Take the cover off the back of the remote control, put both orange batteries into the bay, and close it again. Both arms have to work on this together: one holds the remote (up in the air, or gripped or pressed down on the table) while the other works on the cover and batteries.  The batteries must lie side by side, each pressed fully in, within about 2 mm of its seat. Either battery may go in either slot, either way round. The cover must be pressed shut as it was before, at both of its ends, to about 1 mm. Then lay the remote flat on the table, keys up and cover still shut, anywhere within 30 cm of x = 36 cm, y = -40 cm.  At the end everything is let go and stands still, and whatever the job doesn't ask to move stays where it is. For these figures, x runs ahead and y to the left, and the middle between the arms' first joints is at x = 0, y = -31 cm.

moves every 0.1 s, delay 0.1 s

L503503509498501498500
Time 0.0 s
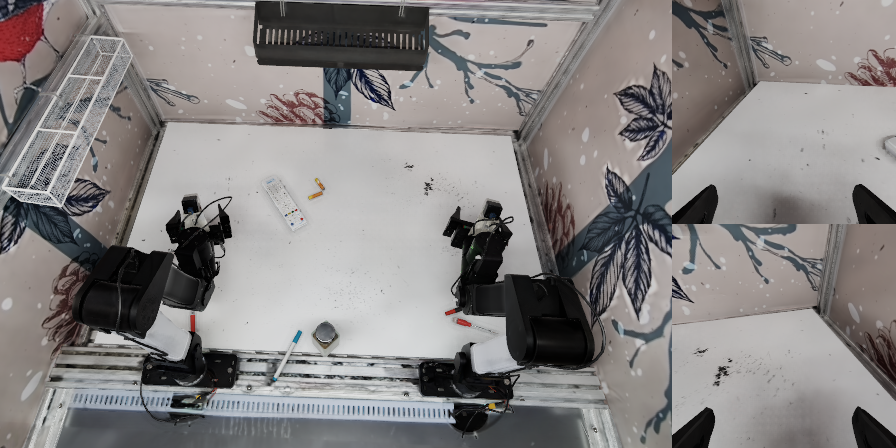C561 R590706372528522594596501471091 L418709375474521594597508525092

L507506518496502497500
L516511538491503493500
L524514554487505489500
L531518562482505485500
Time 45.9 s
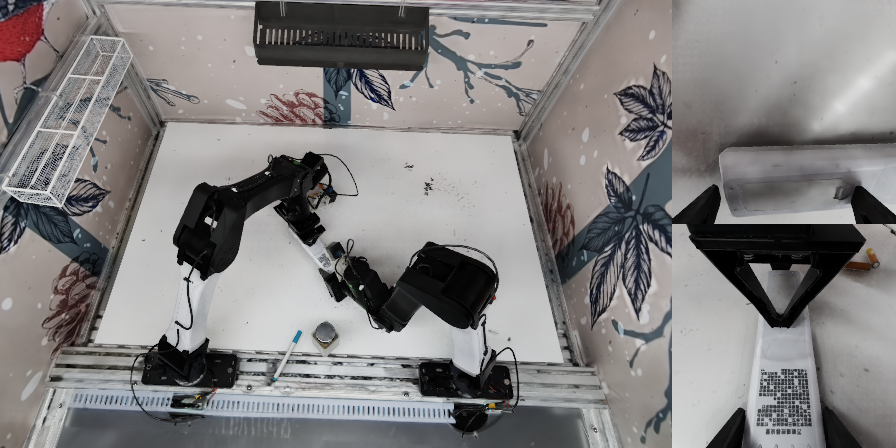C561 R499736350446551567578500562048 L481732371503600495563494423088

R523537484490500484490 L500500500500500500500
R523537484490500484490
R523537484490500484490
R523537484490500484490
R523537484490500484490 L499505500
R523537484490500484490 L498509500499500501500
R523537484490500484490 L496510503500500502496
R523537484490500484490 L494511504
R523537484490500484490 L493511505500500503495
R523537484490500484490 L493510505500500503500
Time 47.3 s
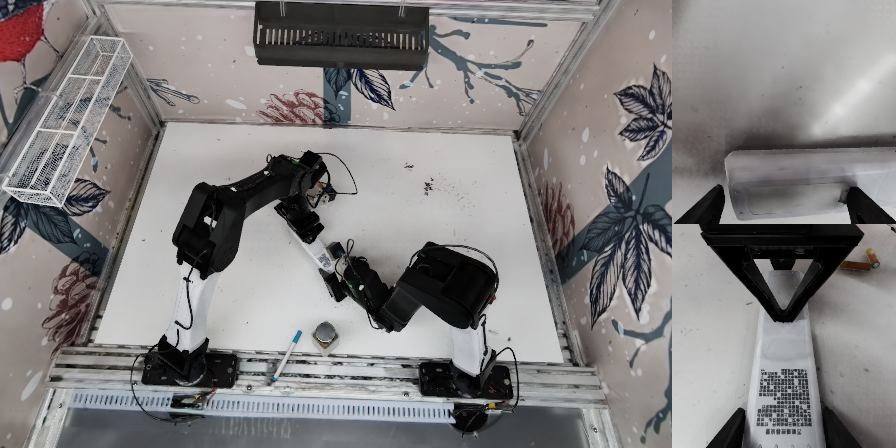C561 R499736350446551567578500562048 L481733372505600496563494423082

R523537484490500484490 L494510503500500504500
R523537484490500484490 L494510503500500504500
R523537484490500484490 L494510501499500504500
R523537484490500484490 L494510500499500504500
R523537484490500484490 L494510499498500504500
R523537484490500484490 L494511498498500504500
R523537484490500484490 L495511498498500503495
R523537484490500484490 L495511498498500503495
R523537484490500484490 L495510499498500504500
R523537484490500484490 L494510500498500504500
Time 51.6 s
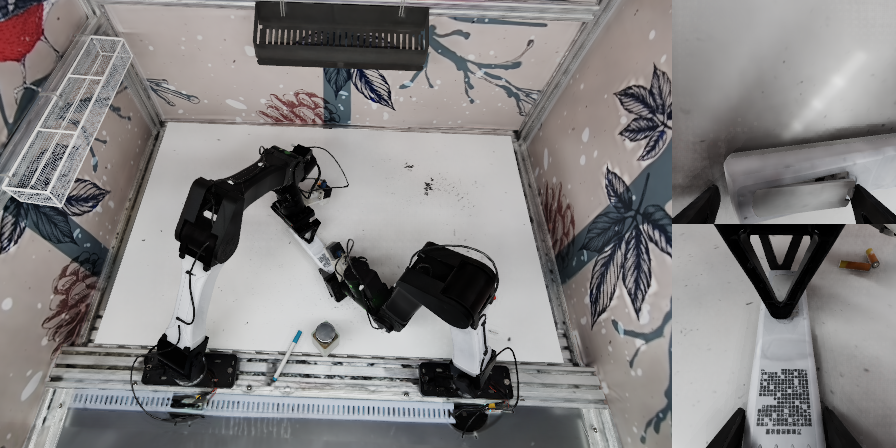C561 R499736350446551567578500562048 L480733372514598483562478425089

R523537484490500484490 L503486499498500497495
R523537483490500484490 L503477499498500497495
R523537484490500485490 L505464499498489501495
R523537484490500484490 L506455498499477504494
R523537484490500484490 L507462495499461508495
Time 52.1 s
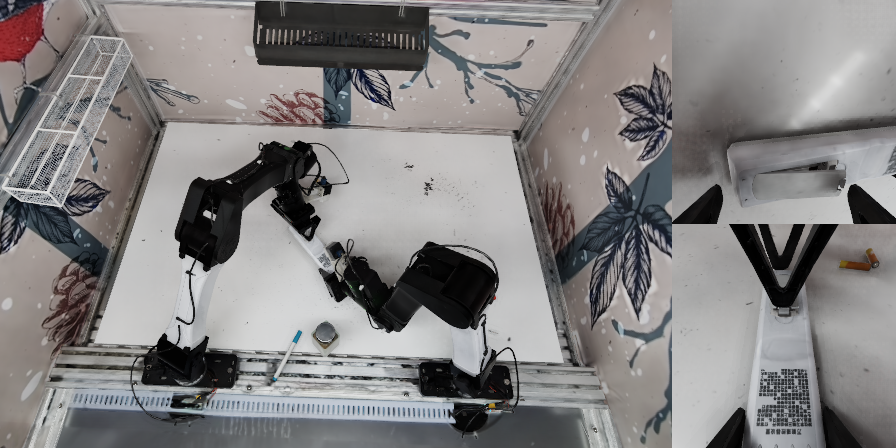C561 R499736350446551568578500562048 L480729373513598482566478428084

R523537484490500485490 L508470491499449511494
R523537484490500484490 L511474490501441511494
R523537484490500484490 L511477491503436510494
R523537484490500484490 L509480493505433509494
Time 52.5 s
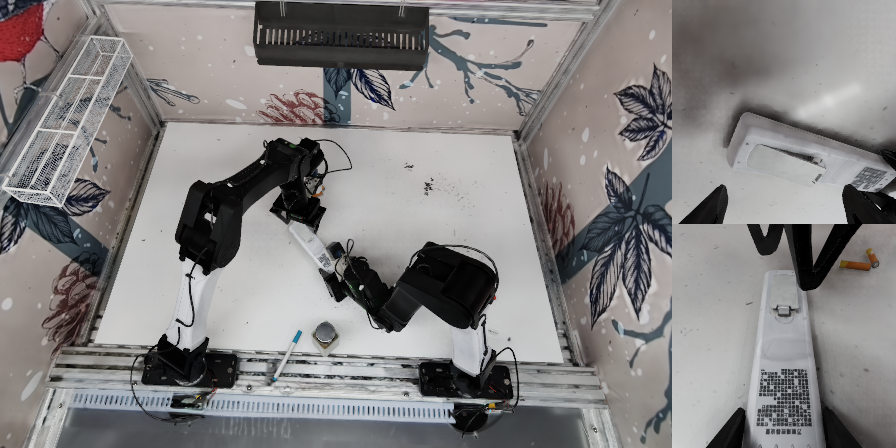C561 R499736350446551568578500562048 L482725371507599487593488464077

R523537484490500485490 L508481497507431507494
R523537484490500485490 L509481499509431504494
R523537484490500484490 L509482499510431502494
R523537484490500484490 L508492501510446500494
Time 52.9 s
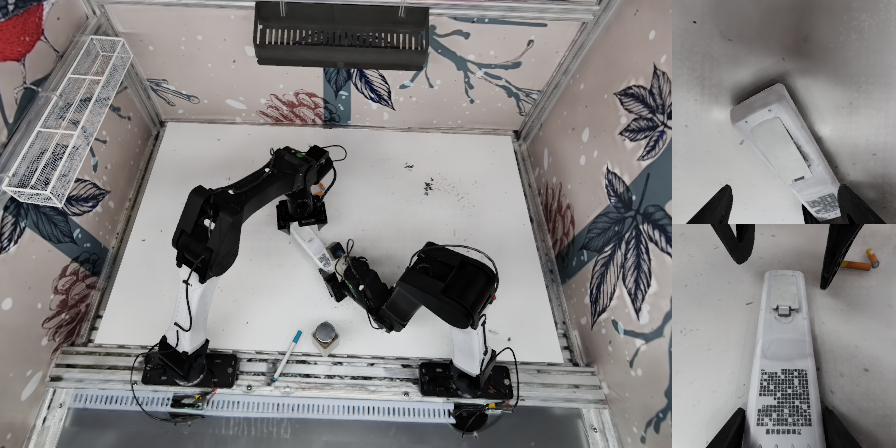C561 R499736350446551568578500562048 L483724368503600493598499517071

R523537484490500484490 L507503502508460499494
R523537484490500484490 L505508503505476498494
R523537484490500484490 L504508503503486498494
R523537484490500484490 L505505502502492499494
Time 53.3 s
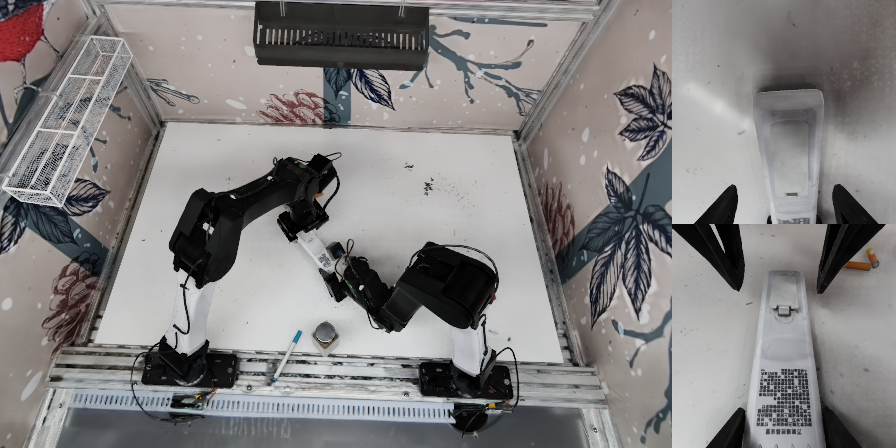C561 R499736350446551568578500562048 L484727367500600500581499559063

R523537484490500484490 L504507500500496500494
R523537484490500484490 L502510497498497501494
R523537484490500484490 L501513495496499501494
R523537484490500484490 L501515493496499501494
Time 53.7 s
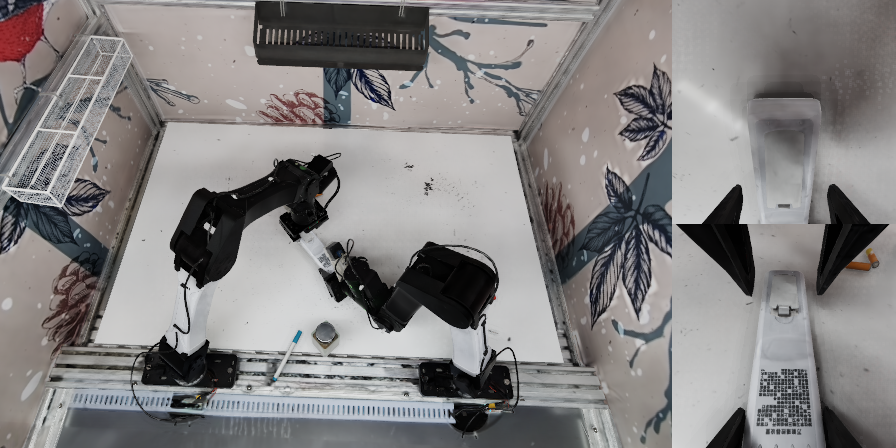C561 R499736350446551568578500562048 L484728369501600502578498562057

R523537484490500484490 L501514493496499502494
R523537484490500484490 L501511493496499501494
R523537484490500484490 L502508495497499501494
R523537484490500484490 L502506494497500501494
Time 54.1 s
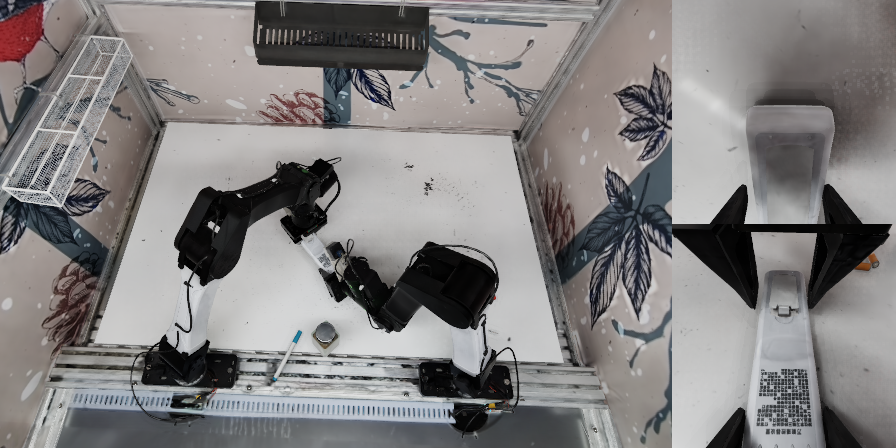C561 R499736350446551568578500562048 L484732368499600500578501563050

R523537484490500484490 L501506493496500501494
R523537484490500484490 L501503493497499501494
R523537484490500484490 L500501494497499501494
R523537484490500484490 L500501494497499501495
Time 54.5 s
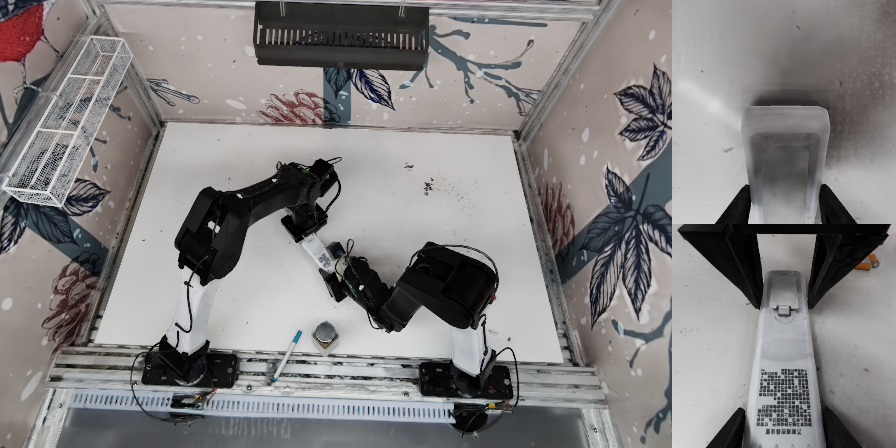C561 R499736350446551568578500562048 L484732369499600501578500563046

R523537484490500484490 L501501493497500501495
R523537484490500484490 L501501493497500501507
R523537484490500484490 L500501494497499501500
R523537484490500484490 L500501494497499501500
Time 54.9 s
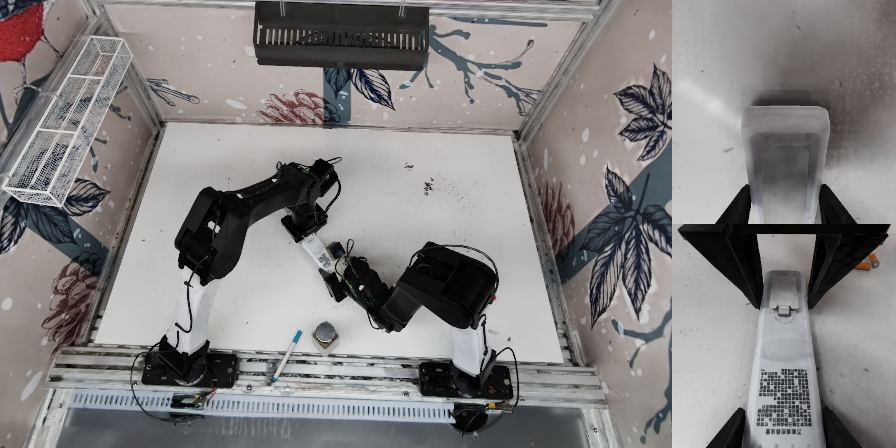C561 R499736350446551568578500562048 L484732369499600501578500563046

R523537484490500484490 L501501493497499501500
R523537484490500484490 L501501493497500501500
R523537484490500484490 L501501493497499501500
R523537484490500484490 L500501493497499501500
R523537484490500484490 L501501494497499501500
R523537484490500484490 L501501494497499501500
R523537484490500484490 L501501493497499501500
R523537484490500484490 L501501493497500501500
R523537484490500484490 L501501493497499501500
R523537484490500484490 L501501494497499501500
R523537484490500484490 L501501493497499501500
R523537484490500484490 L501501493497500501500
R523537484490500484490 L501501493497499501500
R523537484490500484490 L501501493497499501500
R523537484490500484490 L501501494497499501500
R523537484490500484490 L500501494497499501500
R523537484490500484490 L500501493497499501500
R523537484490500484490 L501501493497499501500
R523537484490500484490 L500501493497499501500
R523537484490500484490 L501501494497499501500
R523537484490500484490 L500501494497499501500
R523537484490500484490 L501501494497499501500
R523537484490500484490 L501501493497500500500
R523537484490500484490 L500501493497499501500
R523537484490500484490 L500501493497499501500
R523537484490500484490 L501495498498500500490
R523537484490500484490 L501490502499500499490
R523537484490500484490 L502490502
R523537484490500484490 L503490501
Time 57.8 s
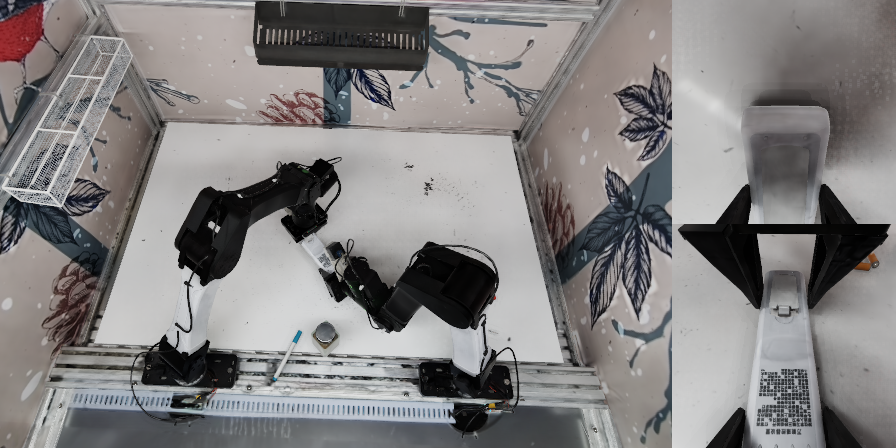C561 R499736350446551568578501562048 L484732369499600501578500563045

R523537484490499484490 L502493500
R523537484490499484490 L502496498498500500490
R523537484490499484490 L502495498
R523537484490499484490 L501495498
R523537484490499484490 L501495499
R523537484490499484490 L502495499
R523537483490499484490 L502495498
R523537484490499484490 L502495498
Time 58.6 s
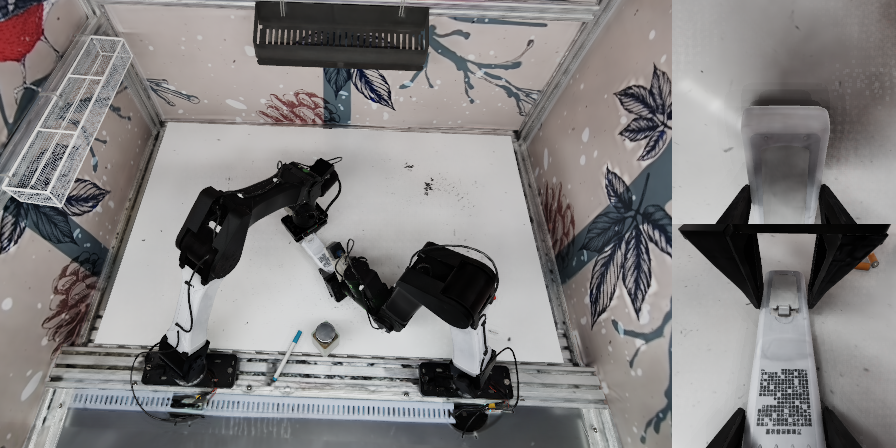C561 R499736350446551568579501562048 L484732369499600500578501562045

R523537484490499484490 L501496498
R523537484490499484490 L501495499
R522537483490499484490 L501498498499500499486
R522537483490499485490 L501499498499500499486
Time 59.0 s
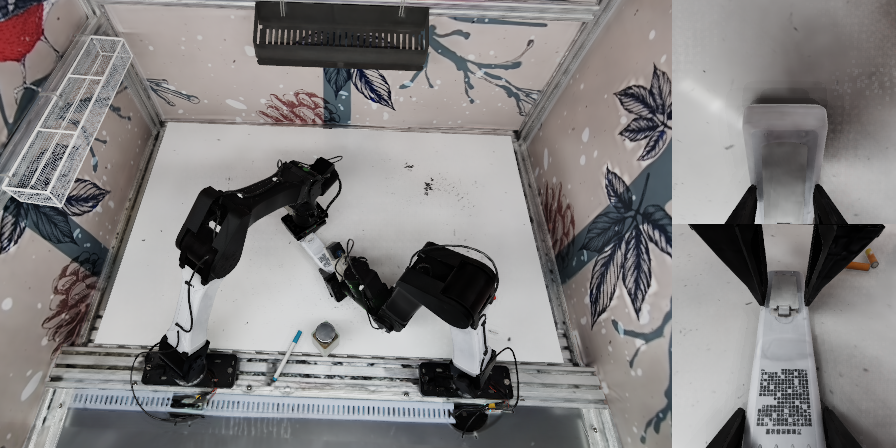C561 R499736350446551568578500562049 L484731369499600500578501562035

R522536484490499485490 L501499498498499499486
R521536484490499485490 L500500500500500500486
R521536484490499485490 L500500500500500500487
R521536484490499485490 L500500500500500500488
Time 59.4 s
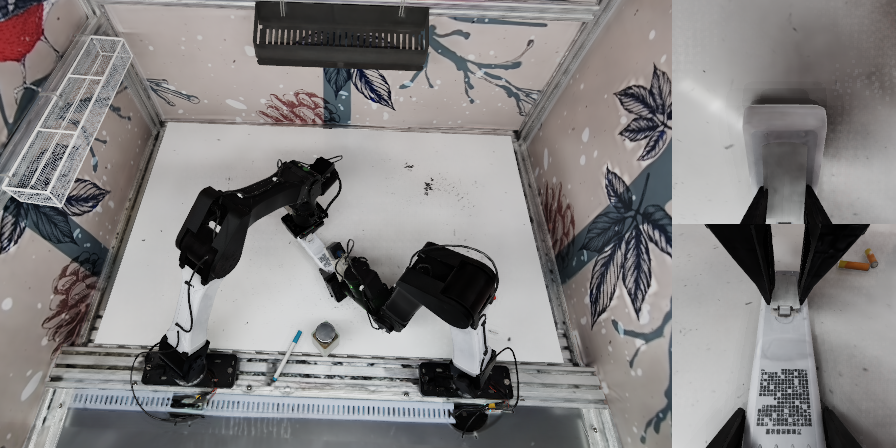C561 R499736350446550568579500562049 L484731369499600500578501562024

R521536484490499485490 L500500500500500500493
R521536484490499485490 L500499500499500499495
R521536484490499485490 L500499500497500497495
R521536484490499485490 L501497499494500495505
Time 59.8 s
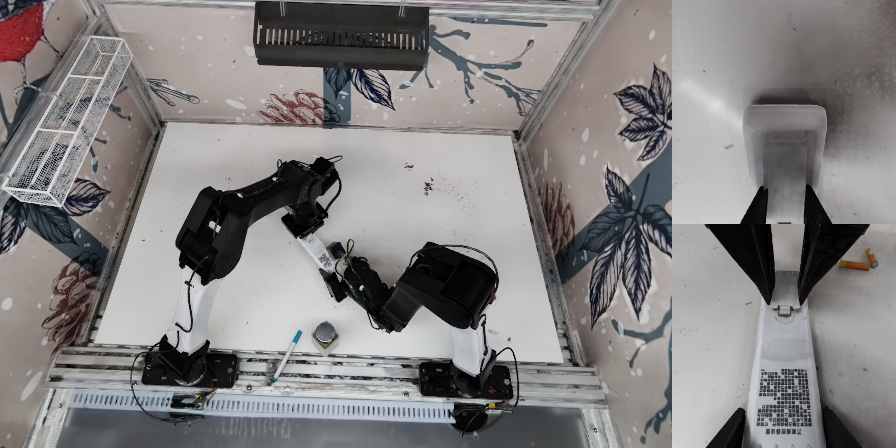C561 R499736350446550568579500562049 L484731369499600500578501562024

R521536484490499485490 L501496498491500492500
R521536484490499485490 L505494494490500492500
R521536484490499485490 L508493491491500493500
R521536484490499485490 L510482489493500495500
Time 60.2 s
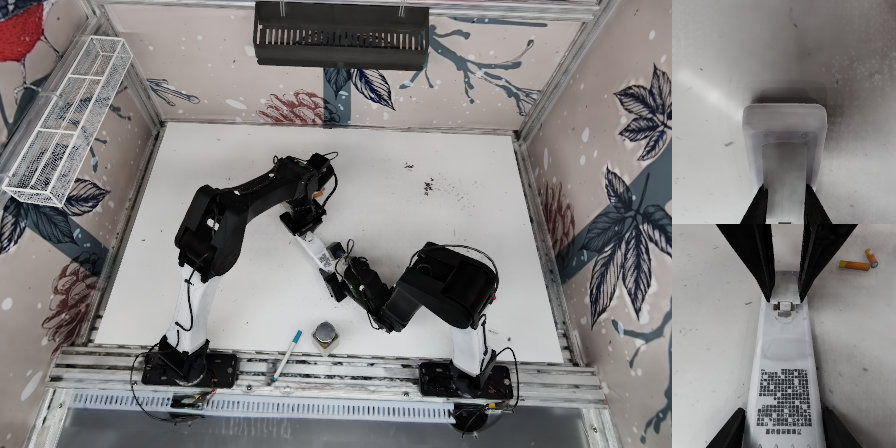C561 R499736350446550568579500562049 L484731369504600495578500563024

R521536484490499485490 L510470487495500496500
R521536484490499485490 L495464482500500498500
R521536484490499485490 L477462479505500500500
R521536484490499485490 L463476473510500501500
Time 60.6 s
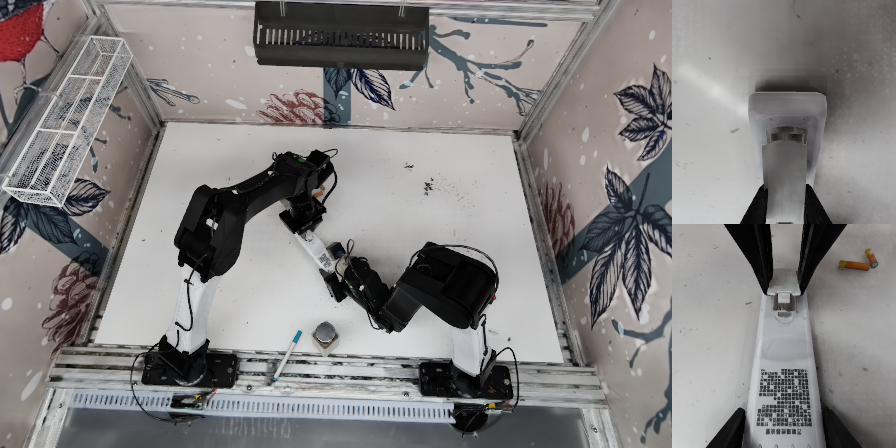C561 R499736350446550568579500562049 L484728368505600493578501563024

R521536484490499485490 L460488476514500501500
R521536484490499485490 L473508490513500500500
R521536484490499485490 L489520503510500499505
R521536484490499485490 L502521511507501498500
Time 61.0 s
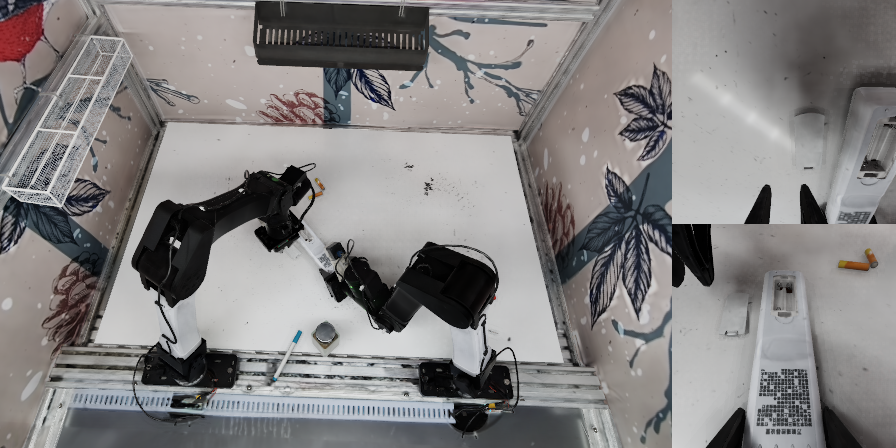C561 R499736350446550568579500562049 L470727356500600499577500563019

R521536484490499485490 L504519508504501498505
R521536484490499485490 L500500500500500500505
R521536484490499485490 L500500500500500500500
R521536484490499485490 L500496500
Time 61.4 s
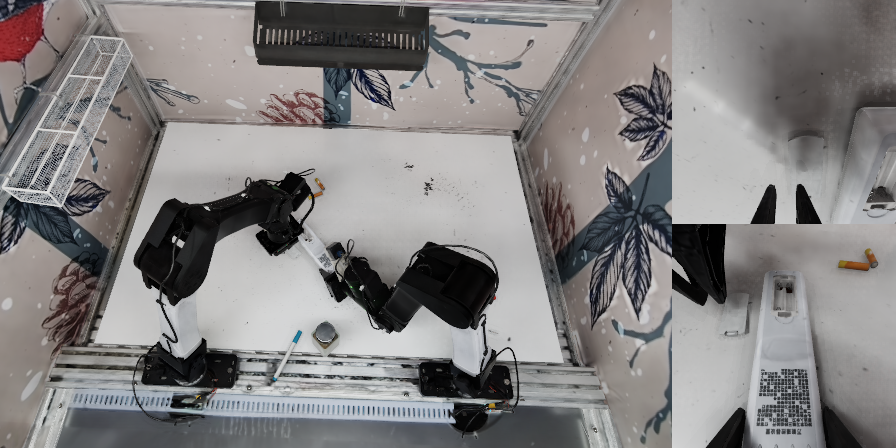C561 R499736350446550568579500562049 L470731358501600503577498563014

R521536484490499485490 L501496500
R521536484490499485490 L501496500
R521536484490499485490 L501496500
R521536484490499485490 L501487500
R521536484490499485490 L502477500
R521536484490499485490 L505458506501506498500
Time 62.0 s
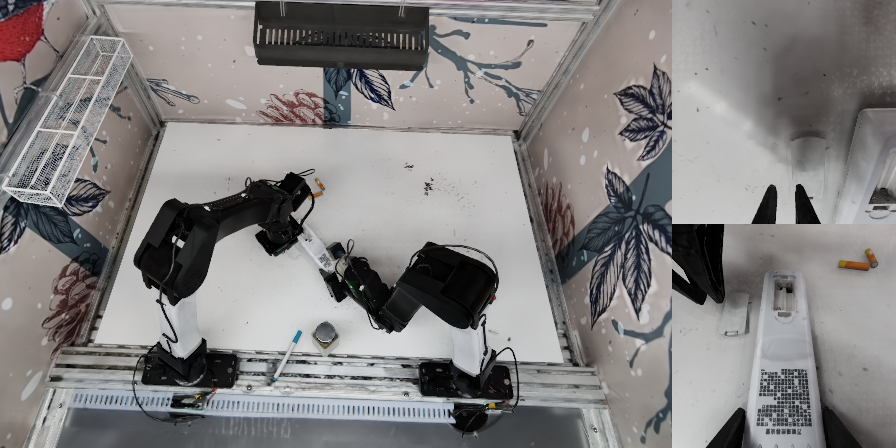C561 R499736350446550568579500562049 L470731358500600502577499563013

R521536484490499485490 L509440514502512497500
R521536484490499485490 L517445530504531495514
R521536484490499485490 L521460540505547494500
R521536484490499485490 L522483544505559496500
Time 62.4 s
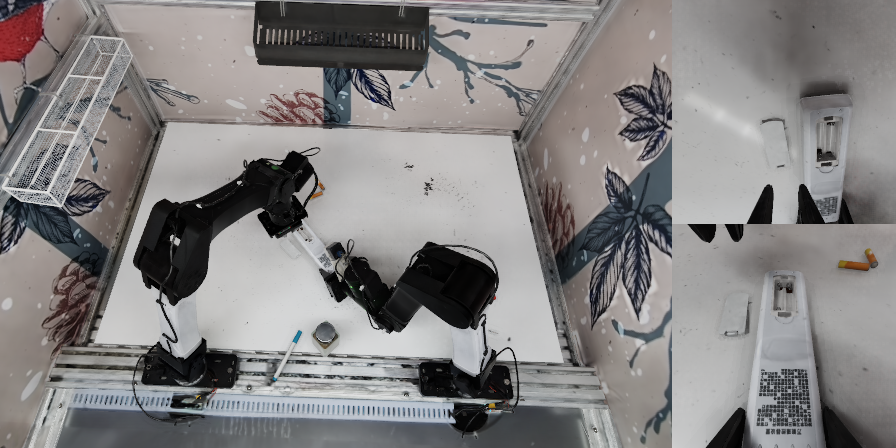C561 R499736350446550568579500562049 L474717366504600508586492550021

R521536484490499485490 L523501544504566498494
R521536484490499485490 L523506544507569499500
R521536484490499485490 L524501547511571498500
R521536484490499485490 L523497548515571497504
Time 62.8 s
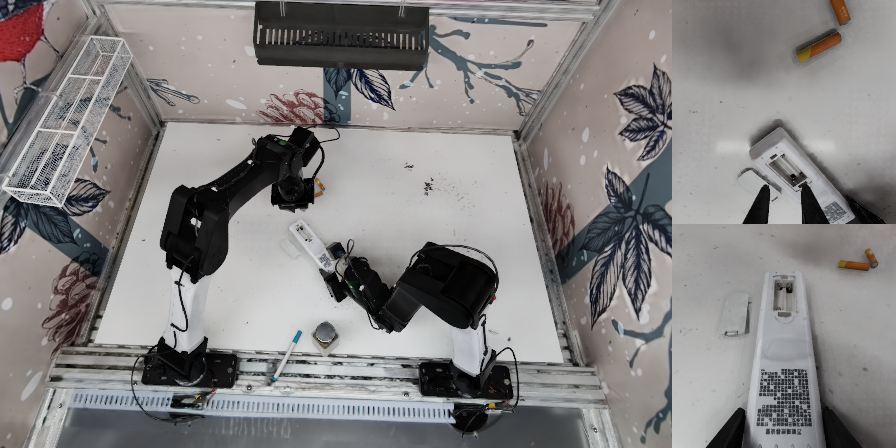C561 R499736350446550568579500562049 L480717380509599509600491502021

R521536484490499485490 L523497549517571497500
R521536484490499485490 L521500547519570498507
R521536484490499485490 L520503546520570499505
R521536484490499485490 L516507532516555499500
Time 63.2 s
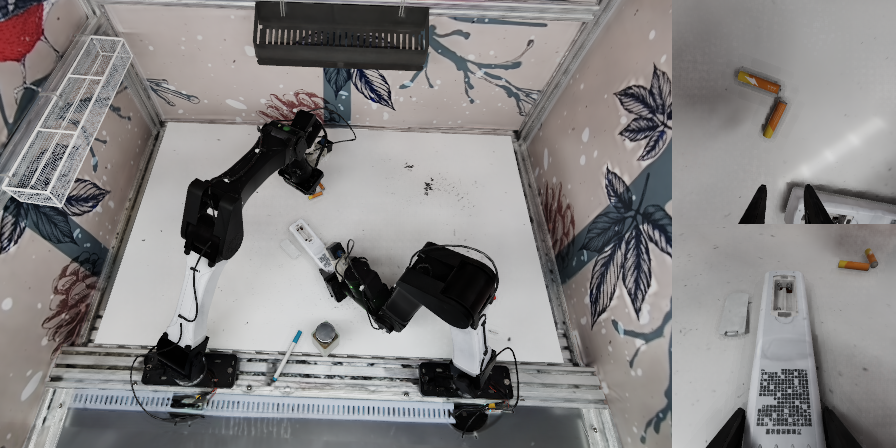C561 R499736350446550568579500562049 L486719398519597514574496433026

R521536484490499485490 L514509521512540498500
R521536484490499485490 L511508508507524497500
R521536484490499485490 L512505507506515495500
R521536484490499485490 L511504506504509495500
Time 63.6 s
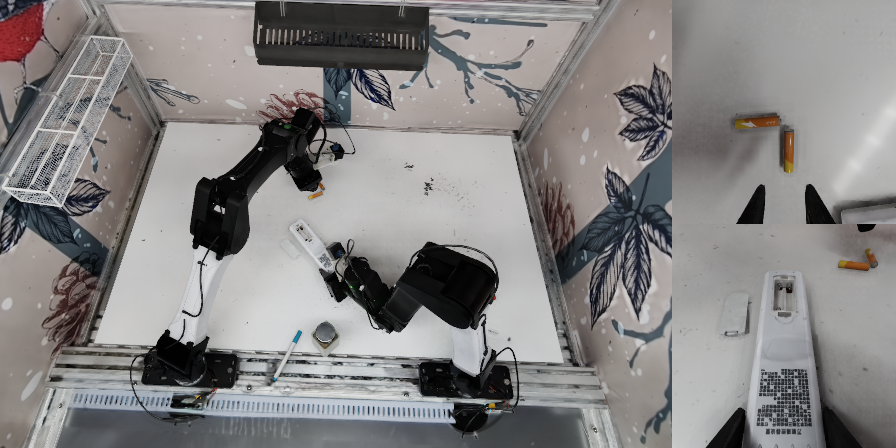C561 R499736350446550568579500562049 L487724403523596515545504411027

R521536484490499485490 L510503505503505495500
R521536484490499485490 L510499505503503494500
R521536484490499485490 L509499504502503495500
R521536484490499485490 L509498503501502495500
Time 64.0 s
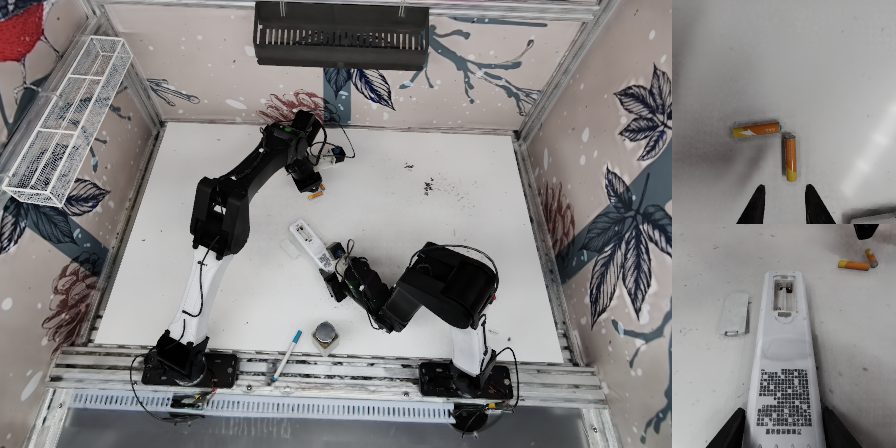C561 R499736350446550568579500562049 L488726404523596516541505409027

R521536484490499485490 L509495504502502495500
R521536484490499485490 L509495504502502495500
R521536484490499485490 L509495504502502495500
R521536484490499485490 L509495504502502495500
R521536484490499485490 L509495504502502495500
R521536484490499485490 L509495504502502495500
R521536484490499485490 L508495503501502495500
